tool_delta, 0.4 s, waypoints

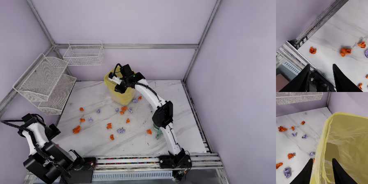R -137 653 568, -60 73 32, 37 -10 92, 45. L -525 777 258, -15 98 13, 65 0 76, 52. Camera 897, 1 78 63, 100 -2 0

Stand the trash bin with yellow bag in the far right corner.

R502501504498501501455 L500500500500500500501
